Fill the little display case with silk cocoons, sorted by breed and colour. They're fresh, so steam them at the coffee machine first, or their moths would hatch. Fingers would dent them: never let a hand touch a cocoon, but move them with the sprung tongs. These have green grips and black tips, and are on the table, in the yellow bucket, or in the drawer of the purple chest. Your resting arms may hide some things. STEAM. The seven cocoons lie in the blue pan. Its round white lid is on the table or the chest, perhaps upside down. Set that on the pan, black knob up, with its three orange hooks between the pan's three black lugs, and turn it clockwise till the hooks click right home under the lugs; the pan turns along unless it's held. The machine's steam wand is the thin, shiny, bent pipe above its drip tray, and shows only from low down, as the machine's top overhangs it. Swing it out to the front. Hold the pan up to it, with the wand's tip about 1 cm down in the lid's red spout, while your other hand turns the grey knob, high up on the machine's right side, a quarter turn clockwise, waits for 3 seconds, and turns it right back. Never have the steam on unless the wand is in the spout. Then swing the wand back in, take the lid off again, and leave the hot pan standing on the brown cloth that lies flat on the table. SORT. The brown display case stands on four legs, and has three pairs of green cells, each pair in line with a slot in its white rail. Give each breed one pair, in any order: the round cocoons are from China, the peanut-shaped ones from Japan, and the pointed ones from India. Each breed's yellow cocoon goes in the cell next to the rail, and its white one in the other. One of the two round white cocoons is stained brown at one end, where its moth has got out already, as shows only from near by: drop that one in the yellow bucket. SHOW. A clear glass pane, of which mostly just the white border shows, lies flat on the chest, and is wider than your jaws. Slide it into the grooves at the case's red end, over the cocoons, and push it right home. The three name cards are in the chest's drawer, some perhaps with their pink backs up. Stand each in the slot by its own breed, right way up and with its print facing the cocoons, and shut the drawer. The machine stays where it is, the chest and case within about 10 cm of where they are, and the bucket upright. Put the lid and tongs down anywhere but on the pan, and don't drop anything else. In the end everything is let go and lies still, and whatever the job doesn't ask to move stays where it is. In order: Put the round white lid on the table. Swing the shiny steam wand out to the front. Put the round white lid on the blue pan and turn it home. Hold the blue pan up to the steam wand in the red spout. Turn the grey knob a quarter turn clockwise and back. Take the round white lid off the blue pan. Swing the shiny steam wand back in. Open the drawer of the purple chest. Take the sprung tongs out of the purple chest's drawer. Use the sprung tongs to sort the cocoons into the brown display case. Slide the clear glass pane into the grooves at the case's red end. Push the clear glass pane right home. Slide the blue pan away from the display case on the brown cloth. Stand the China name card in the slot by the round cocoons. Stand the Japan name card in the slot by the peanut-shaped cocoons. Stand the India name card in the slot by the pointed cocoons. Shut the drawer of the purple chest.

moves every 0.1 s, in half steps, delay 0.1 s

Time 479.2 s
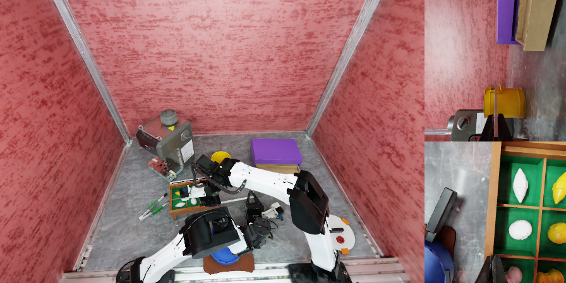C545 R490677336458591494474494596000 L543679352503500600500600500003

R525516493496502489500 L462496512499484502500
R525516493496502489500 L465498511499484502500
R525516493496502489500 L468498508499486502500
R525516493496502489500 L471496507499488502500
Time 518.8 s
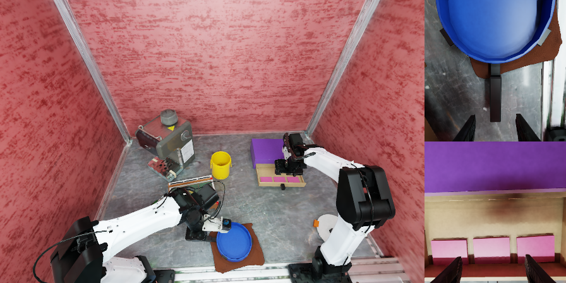C545 R586684379502594533600498497061 L492681310518598499491500400039

R494548489494498499500
R494548489494496499500
R493544491494496499500
R494544489494498499500
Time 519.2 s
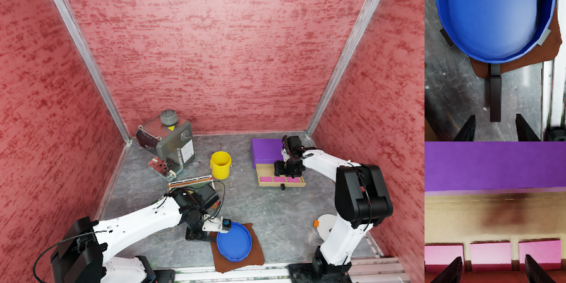C545 R586688379503594533600498497061 L492681310518598499491500400039

R494546484494498499500
R494544482492498499500
R493544480491498501500
R494542482491496501500
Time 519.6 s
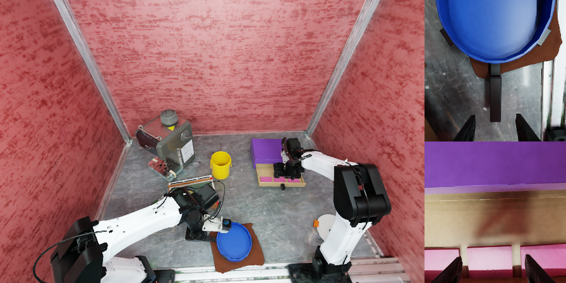C545 R586691379503595532600498497061 L492681310518598499491500400039

R493538482491496501500
R494532482492498499500
R494528482494498499500
R494526482494498499500
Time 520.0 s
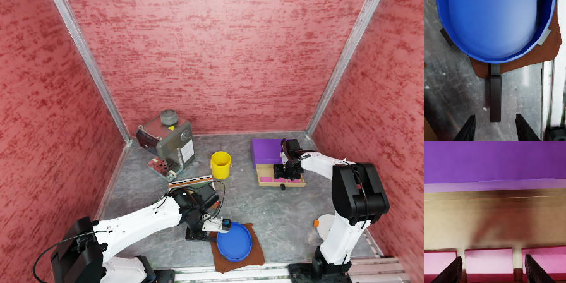C545 R586692379503595531600498497061 L492681310518598499491500400039

R494528482494498499500
R494526484494498499500
R493522486494498499500
R493514491
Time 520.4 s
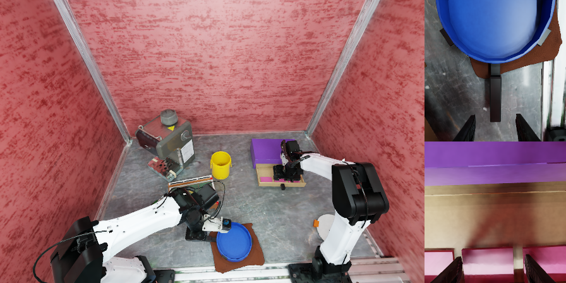C545 R586695377503595530600498497061 L492681310518598499491500400039

R495508496
R496508494
R498506495
R498506495
R498506495
R498506495
R498506495
R498506495
R498506495
R498506495
R500506496
R500506496
R501498494
R501490494
R495488496
R492486499
R492486499
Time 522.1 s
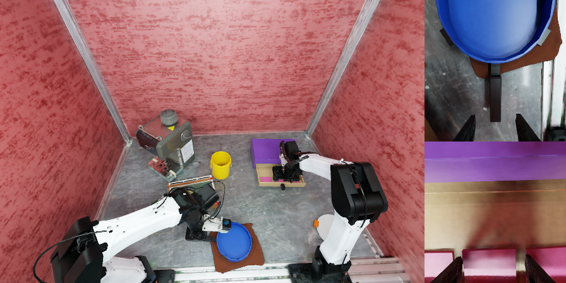C545 R585695378504595530600497498061 L492681310518598499491500400039

R492486499
R496492500
R497496503501500503500
R497500503
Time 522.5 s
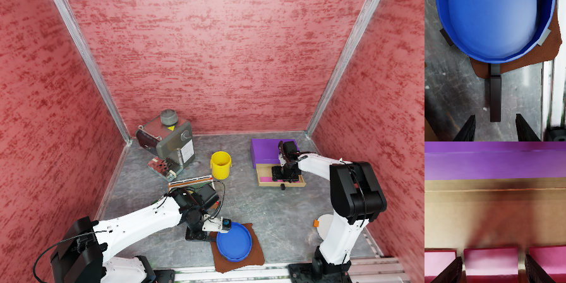C545 R584696377504596528600496498061 L492681310518598499491500400039

R500500504501500503500
hold
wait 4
R501500503501502503486
R501500503501500503486
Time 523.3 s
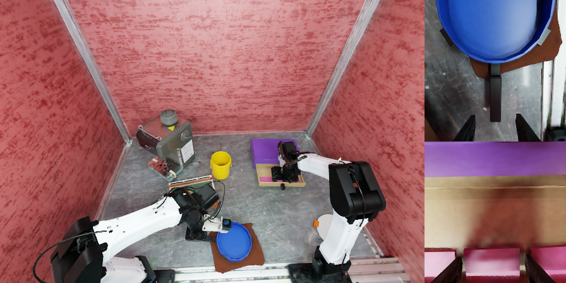C545 R584696377503596528600497499055 L492681310518598499491500400039

R502500501502502501492
R504498502500502500493
R504500500500502500493
R504500500500502500493
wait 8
R501472487494500499490 L523486508488480488487
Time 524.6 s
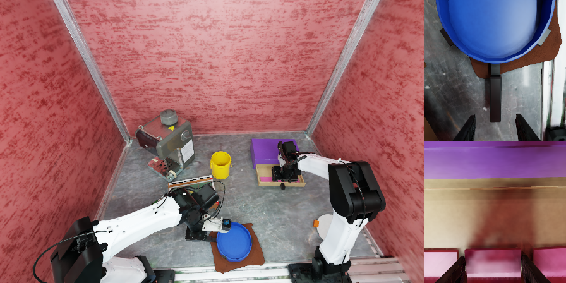C545 R584696377503596529600497499055 L492681310518598499491500400039

R503446473487500499490 L546472513475458478488
R497410488495498502490 L577446539459432463493
R486376512508496508490 L596430561447416456500
R444370515513486532490 L599418579441410451500
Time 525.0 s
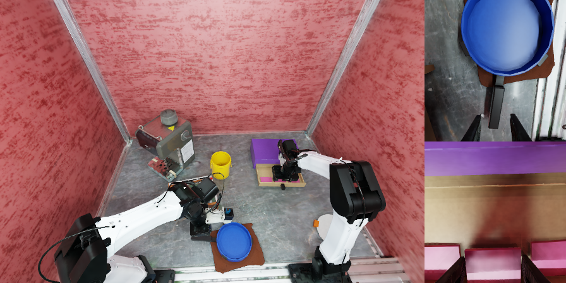C545 R583691376503597524600498498054 L499675315532594493516487402027

R402368516518478555490 L594412586437412449500
R363362515519468578490 L583404596431416448500
R342352513521460592490 L574398606427418447500
R338332502524454597490 L557394616425424446500
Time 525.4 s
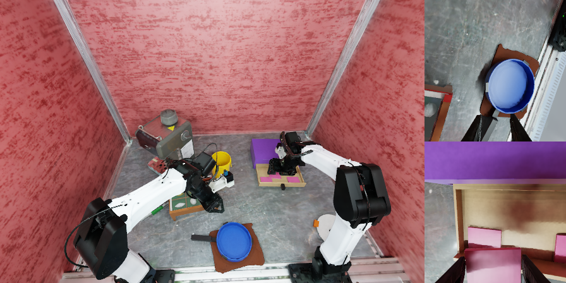C545 R570680377472593525596527506054 L511662331559580489549454426027

R338314491525450600504 L542394620423430445500
R350298479528448597490 L524402617431442448500
R366286468529448595493 L510412613440452452500
R390294462529452584493 L502436588457468464500
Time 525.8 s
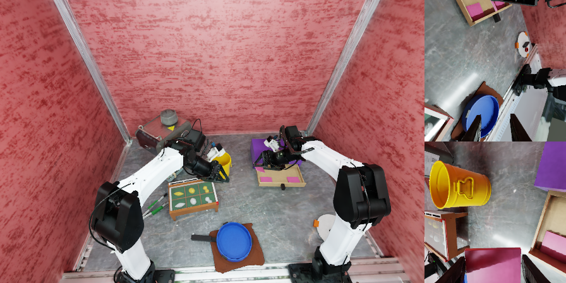C545 R549663376431570518572566522054 L514648351580560492554423465027

R413304460529456575493 L497454568471478472500
R438334467528464556490 L500474539482490481500
R457360473528472542490 L506486522490496487500
R472390479528482527490 L507492514495498491500
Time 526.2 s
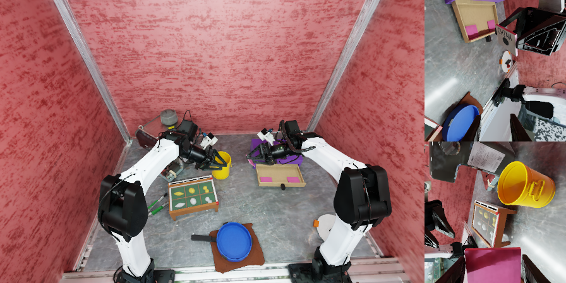C545 R540647373412547509547582533054 L513643358585551493549416479027

R482412481524486519490 L505494513496500494500
R487422486525490513504 L505496513498500495500
R490426489526492511500 L505496513
R490428489524492510490 L502500510
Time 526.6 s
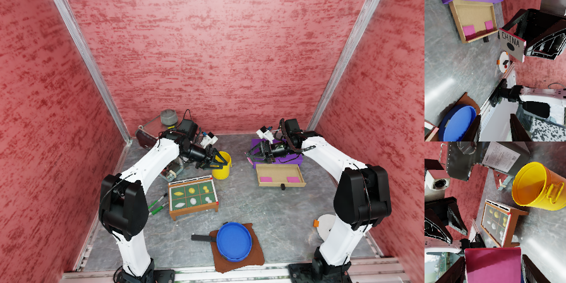C545 R539645372410544507543583534055 L514642359586550493548415480027

R490428489524492510490 L501500507
R491434492523494508490 L499498506
R493452495517496505490 L500498504
R498480499509498504490
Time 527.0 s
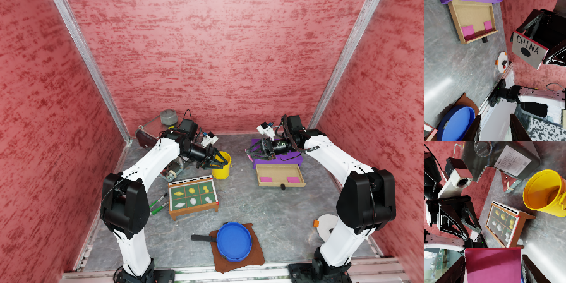C545 R538636370408539509539581543054 L514642360587549493547414480027

R500502504
R502510505
R502512505
R503512503
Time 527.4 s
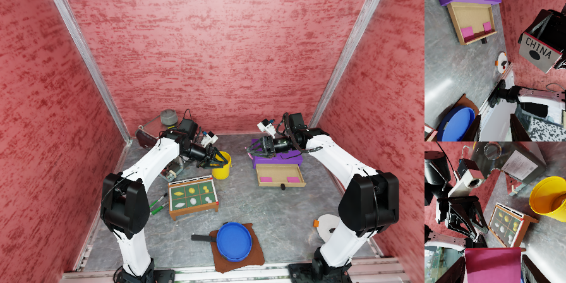C545 R537634370408538509538581546054 L514642360587549493547414480027

R503512503
R501512503
R501512503
R501512503
R501512503
R502512501
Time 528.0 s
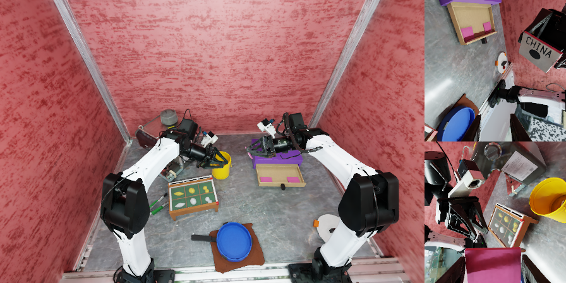C545 R537635370408538509538581546054 L514642360587549493547414480027

R502508501
hold
hold
hold
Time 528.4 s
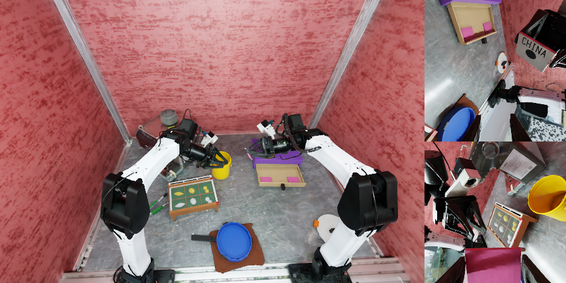C545 R537636370408538509538581545054 L514642360587549493547414480027

R479504498528484497490 L464516498485478524500
R460510496554466495490 L429530498472456549500
R432516490583448494490 L392524488468438565500
R410516485601436498490 L369502476473430569500
R403514478608432501490 L389480470486442553500
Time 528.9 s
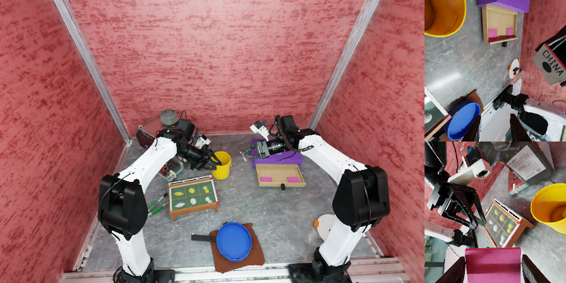C545 R529640369408538499527565571054 L503646361574567503567426504027

R403512478611432506490 L415476470493458536500
R403514478609432510490 L447492477494474524500
R404516474607434513490 L468506484493484517500
R409520469598436516490 L478510486494490513500
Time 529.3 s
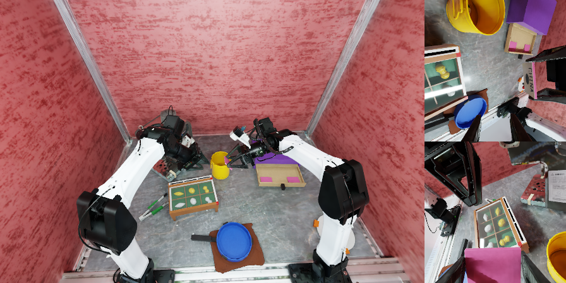C545 R512645364409539485493523597054 L494642359564576513574435516027

R411522464589440516490 L484506487496494509500
R429514472567454516490 L486502487499496508500
R447510477547468512490 L488500486499498506500
R472500490530482506490 L490498489
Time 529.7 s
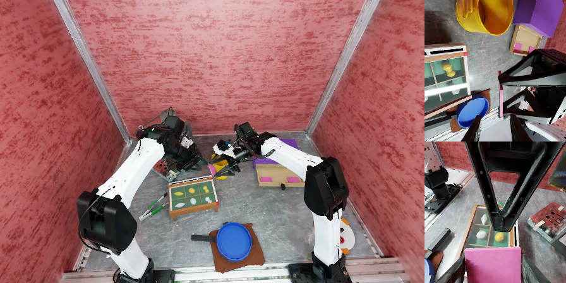C545 R500650357412539473466489593054 L493643358561578513576438519027

R487494501520492504490 L493496491
R493490506513496501490 L498494495
R494492504508498501490 L499496497
R495492502
